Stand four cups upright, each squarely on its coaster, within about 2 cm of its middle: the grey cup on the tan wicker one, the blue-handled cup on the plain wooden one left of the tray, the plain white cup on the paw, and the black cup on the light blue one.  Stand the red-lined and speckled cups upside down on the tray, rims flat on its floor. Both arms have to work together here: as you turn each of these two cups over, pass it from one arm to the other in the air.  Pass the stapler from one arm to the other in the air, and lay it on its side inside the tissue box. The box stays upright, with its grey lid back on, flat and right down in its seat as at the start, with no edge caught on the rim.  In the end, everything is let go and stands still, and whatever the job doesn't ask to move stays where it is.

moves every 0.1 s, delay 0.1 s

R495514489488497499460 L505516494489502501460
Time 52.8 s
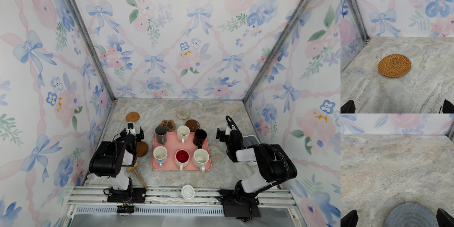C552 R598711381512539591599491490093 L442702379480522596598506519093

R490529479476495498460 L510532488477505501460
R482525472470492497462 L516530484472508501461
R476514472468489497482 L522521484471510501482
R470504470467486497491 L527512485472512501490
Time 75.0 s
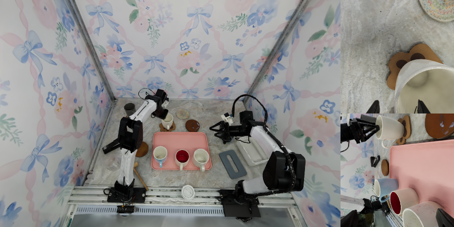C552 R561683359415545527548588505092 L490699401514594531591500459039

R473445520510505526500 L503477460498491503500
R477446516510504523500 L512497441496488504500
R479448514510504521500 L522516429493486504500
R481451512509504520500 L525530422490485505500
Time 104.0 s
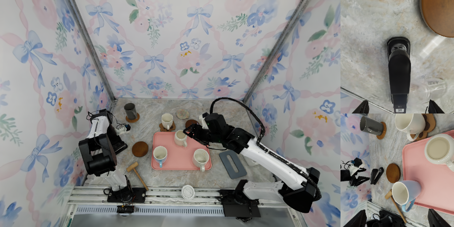C552 R525665341439567543573568497073 L420707351499600501564501423063

hold
L498511505503499501500
L496522511506499502500
L496530511505499502500
L496531512505499502500
L496532511504499501500
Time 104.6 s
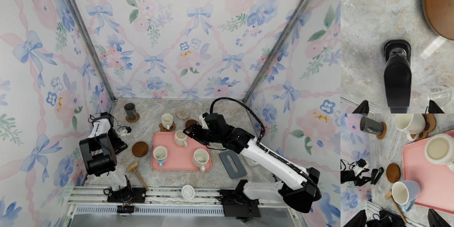C552 R525665341439567543573568497073 L420713350498600502564503423063

L497535508
L498534505500499500500
L499531504
L499526503499500499500
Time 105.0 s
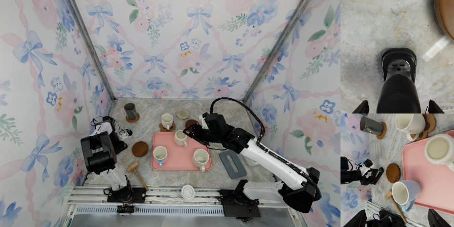C552 R525665341439567543573568497073 L420723350498600503564504423063

L500522501
L500516501498500499500
L501512500
L501509500498500499493
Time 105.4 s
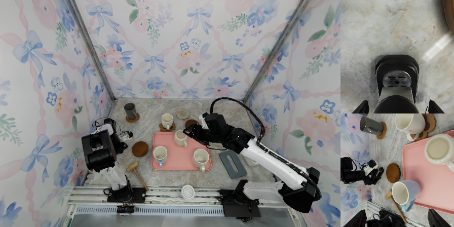C552 R525665341439567543573568497073 L420726350498600503564503423063

L501508500498500499493
L501509500498500499490
L501509500498500499493
L501509500498500499493
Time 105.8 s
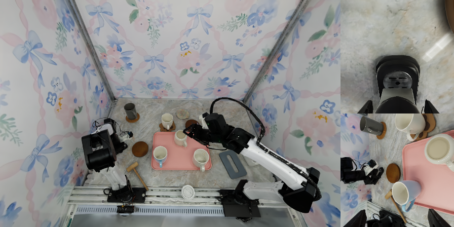C552 R525665341439567543573568497073 L420726350498600503564503423052

L501509500
L501507500498500499460
L501504501499500500460
L501502501500500500461
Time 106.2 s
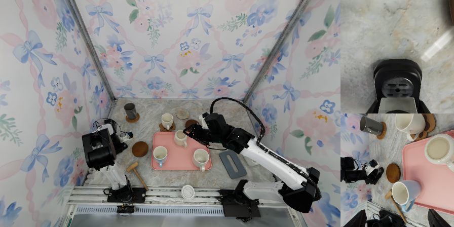C552 R525665341439567543573568497073 L420728350499600501564502423040

L501502501500500500461
L501502501500500500461
L501502501
L500502500
L500502500
L500502500
L500502500
L500502500
hold
L500502500
L500502500
L505488490495499498490
L510475480490499495490
L519454480489495493490
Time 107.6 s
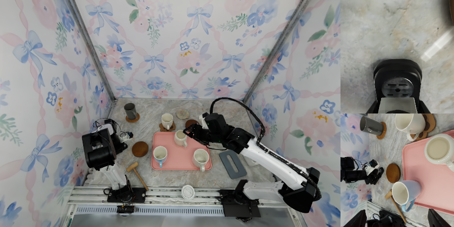C552 R525665341439567543573568497073 L420728349499600500565500424040

L526435486491493492490
L544431498495487490490
L562433504497483487490
L576443504495479484490
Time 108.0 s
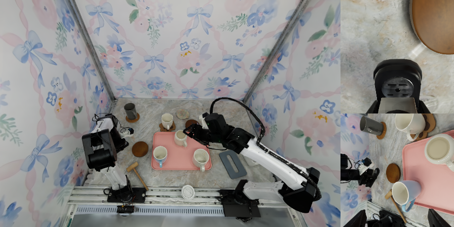C552 R525665341439567543573568497073 L430713350507599492570490429040

L581451502493476482490
L581453503493475481490
L581455504492474481490
L581455506492474480490
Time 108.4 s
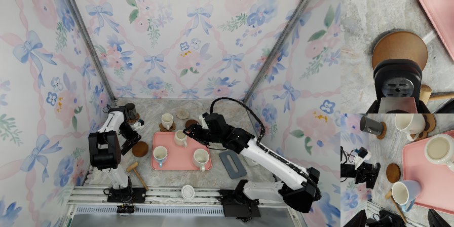C552 R525665341439567543573568497073 L454702354522597490579476444040

L582456507492474480490
L582457508491474479490
L582457509491475478490
L583455511492475477490
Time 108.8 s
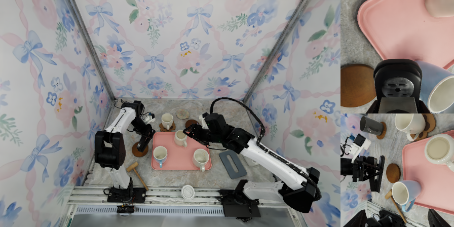C552 R525665341439567543573568497073 L475694358537593491584463460040

L583454514494475477490
L582453515494477477490
L580452516495478477490
L571455513495480478490
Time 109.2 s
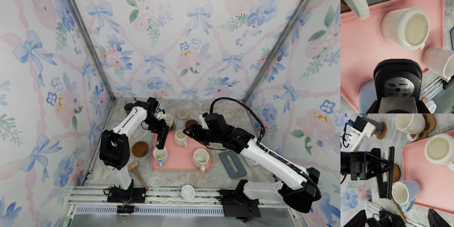C552 R525665341439567543573568497073 L499686360552585493583448481040

L563457511495483480490
L548462506495487484490
L537466503496490487490
L524470502499494490490
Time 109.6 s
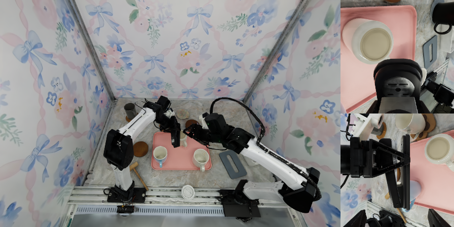C552 R525665341439567543573568497073 L516681361562579495579438501040

L515472502501497491490
L510473503503499492490
L509473504505500492490
L509473504506501492490
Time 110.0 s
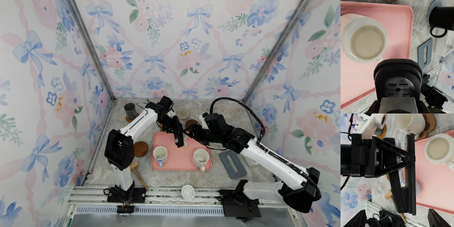C552 R525665341439567543573568497073 L518681361562578495578438507040

L509473504506502492490
L508476503506502492490
L506482501504502494490
L502489498503501497490
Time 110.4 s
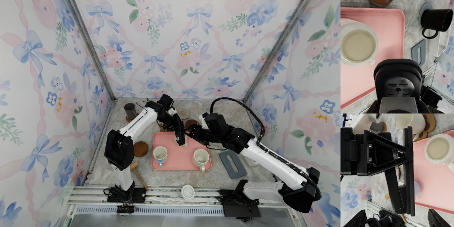C552 R525665341439567543573568497073 L520677363566575497575434504040

L500491498
L499492498
L499493498
L500496499
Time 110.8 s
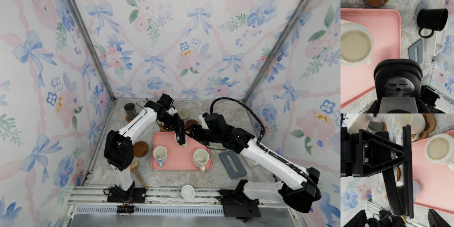C552 R525665341439567543573568497073 L520675362567574497574433503040

hold
hold
L500502501
L499502501
L499502501
L500502501
L499502501
L499502501
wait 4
R492503506502499501500
R483506511505498502500
R478512514505498502500
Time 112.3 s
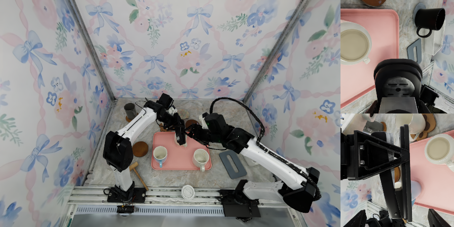C552 R523665343439566543573569498073 L520674362568574498574432502040

R477517513504498501500
R479520511
R481521511502499500500
R485519510501500499500
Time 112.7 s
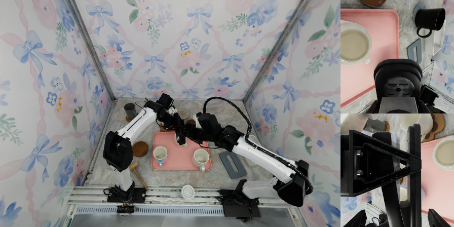C552 R517670346437565543572569501073 L520674362568574498574432502040

R488518509
R491515506
R493514505501501499500
R496512503
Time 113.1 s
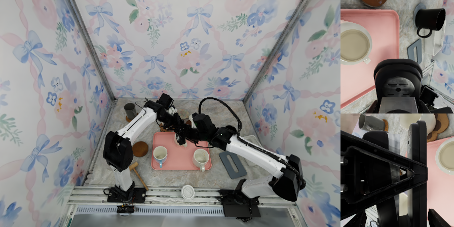C552 R513674348438566542573569501073 L520674362567574498574433502040

R498511502500501498500
R500509501500501498492
R500509500500501498492
R500508500500501499487
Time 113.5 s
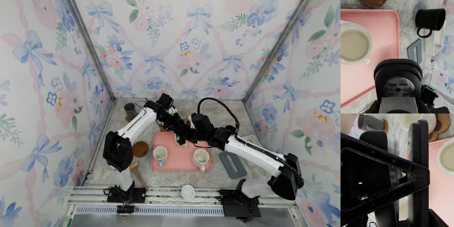C552 R513675349438566543573568501066 L520674362567574498574433502040

R500508500500501499491
R500508501499500499460
R500505501499500499460
R499501501500500500460
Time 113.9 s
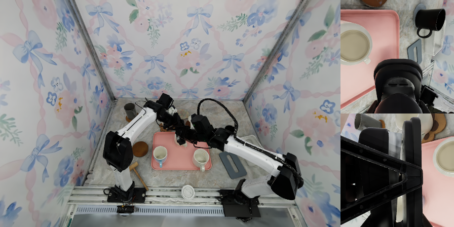C552 R513677349439567543574567500044 L520674362567574498574433502040

R499501500500499500460
R499501500500499500460
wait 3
L501500499499500500517
L501500499499500500517
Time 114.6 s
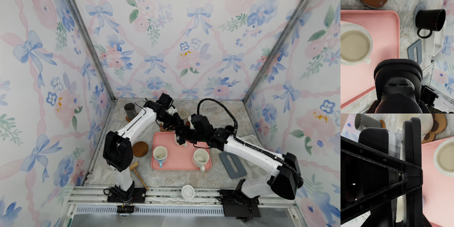C552 R513677349439567543574567500044 L520674362567574498574433502040

L500501497498501500516
R500494500 L498502495497501501500
R499488500502500503490 L490496492496501501500
R498488499502499503490 L483491489494502502500
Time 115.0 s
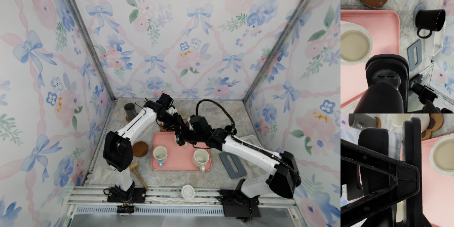C552 R513680349441569542576565499044 L520674362567574498574433503055

R512495496501499502490 L475482488494502502500
R526503493501498500490 L469476489495502502500
R548510489501496494490 L465473491496501502500
R564512489502495489490 L464472491497501501500
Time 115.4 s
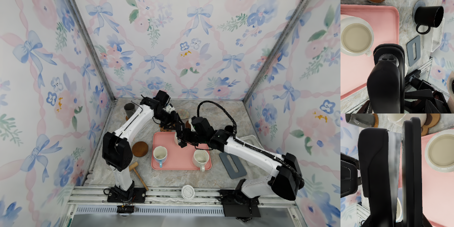C552 R518682346441571539577564500044 L515668361567574496574433504055

R573510489504494486490 L471475496500501500500
R576511487505492484490 L478479500502501500500
R576512486505490483490 L486488498
R575514486505488483490 L491495496
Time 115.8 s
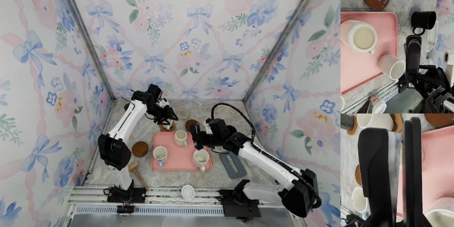C552 R545686345452577541586552503044 L507658364569573500573431502055

R574514487506487483490 L494502494497501501500
R572515486506487483490 L494503495497501501500
R570513487507486483490 L494503496
R568512488507485483490 L494503496
